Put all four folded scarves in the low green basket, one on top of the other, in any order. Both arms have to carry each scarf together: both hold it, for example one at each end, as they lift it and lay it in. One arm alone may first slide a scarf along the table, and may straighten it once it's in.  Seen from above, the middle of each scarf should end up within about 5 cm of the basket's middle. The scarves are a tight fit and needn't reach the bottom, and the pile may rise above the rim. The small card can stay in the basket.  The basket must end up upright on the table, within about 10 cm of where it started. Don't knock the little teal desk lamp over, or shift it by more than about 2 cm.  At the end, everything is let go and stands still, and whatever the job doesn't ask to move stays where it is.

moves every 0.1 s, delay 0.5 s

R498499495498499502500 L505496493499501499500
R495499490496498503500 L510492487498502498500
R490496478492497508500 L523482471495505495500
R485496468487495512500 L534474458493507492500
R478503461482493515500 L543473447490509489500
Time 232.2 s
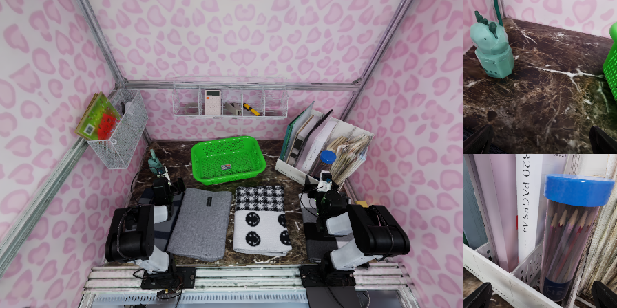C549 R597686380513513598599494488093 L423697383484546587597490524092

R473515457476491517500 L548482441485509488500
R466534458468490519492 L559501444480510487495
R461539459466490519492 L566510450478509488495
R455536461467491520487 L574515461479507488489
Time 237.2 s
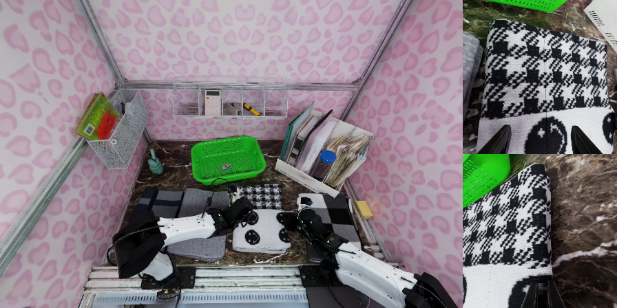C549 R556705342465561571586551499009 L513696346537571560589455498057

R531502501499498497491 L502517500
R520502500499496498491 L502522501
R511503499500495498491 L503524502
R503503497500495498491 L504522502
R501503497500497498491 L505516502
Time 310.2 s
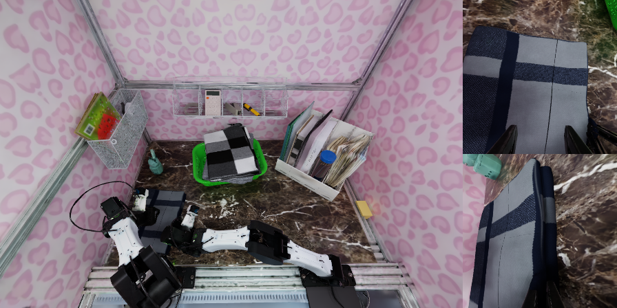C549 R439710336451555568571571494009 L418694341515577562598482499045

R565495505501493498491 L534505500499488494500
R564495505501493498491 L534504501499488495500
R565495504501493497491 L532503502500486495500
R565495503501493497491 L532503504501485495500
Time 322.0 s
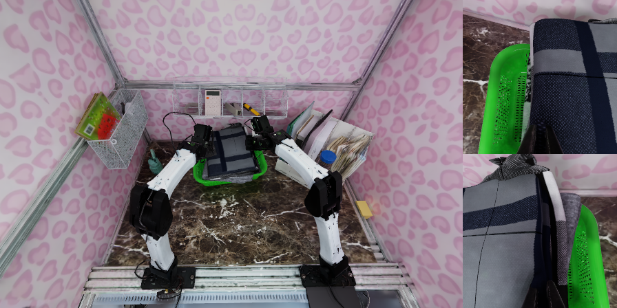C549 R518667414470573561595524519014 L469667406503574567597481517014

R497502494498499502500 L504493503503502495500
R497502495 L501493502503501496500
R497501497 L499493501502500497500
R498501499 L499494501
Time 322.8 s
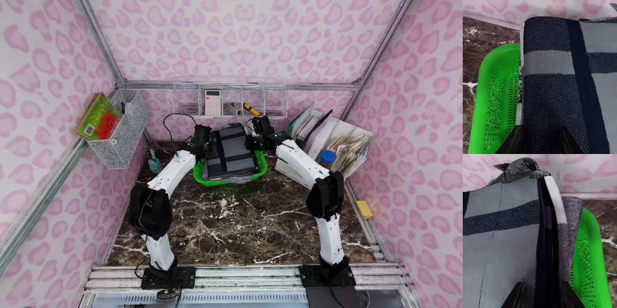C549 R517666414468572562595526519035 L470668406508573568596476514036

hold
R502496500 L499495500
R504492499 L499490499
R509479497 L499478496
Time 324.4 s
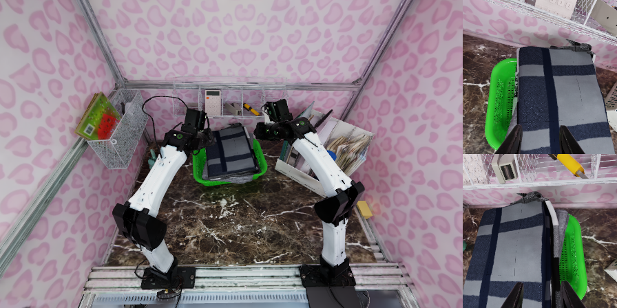C549 R527638397466570563594528520035 L473636390512567573595472510036

R502509499499503497500 L494518491494496506500
R500508504499502497500 L495516497495497506500
R499507504499502498500 L497514498496498505500
R499507504499502498500 L497514498496498505500
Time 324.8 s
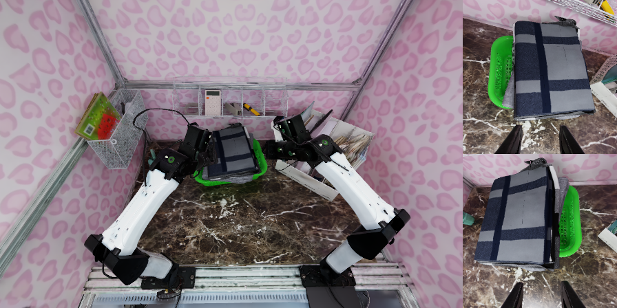C549 R531634373464570562593528523035 L477632367514567573595470509036

R499507504499501497500 L498513498496498505500
R499507504 L498512498497499505500
R499507504 L500509500498500503500
R499506503 L500507501
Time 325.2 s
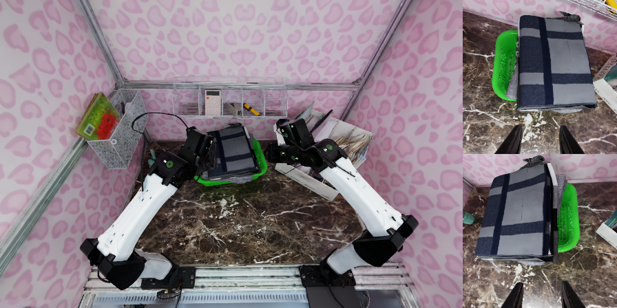C549 R532635372465570562594528521035 L476633365512569572595471512036

R499503502 L501503501
hold
hold
R500498499
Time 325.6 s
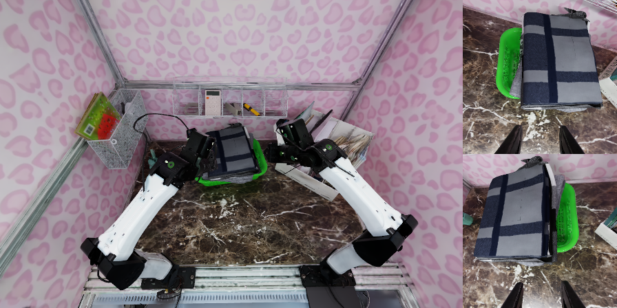C549 R532635372466571562594528520035 L475635364509570570596474514036

R500498499
R500498499
R500498499
hold
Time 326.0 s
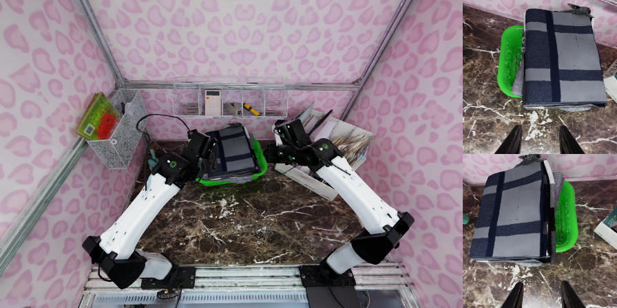C549 R532637373467572562594527519035 L475636364508572569596476514036

hold
hold
hold
hold
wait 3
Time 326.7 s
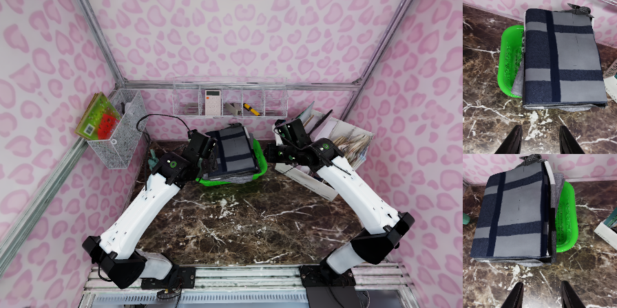C549 R532636373467572562594526520035 L475636364508572569596476514036

hold
hold
hold
hold
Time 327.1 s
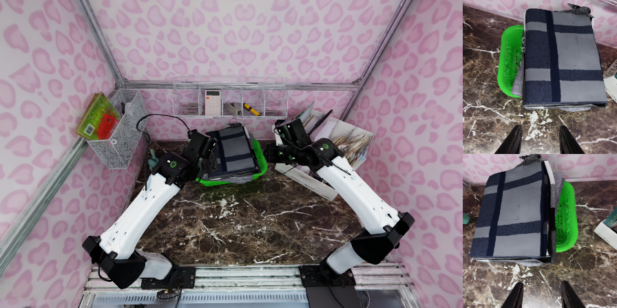C549 R532636373467572561594526520035 L475636364508572569596476514036

hold
hold
hold
hold
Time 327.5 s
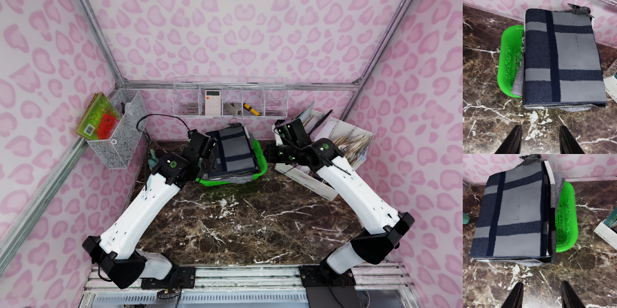C549 R532636373467572561594526520035 L475636364508572569596476514036

done
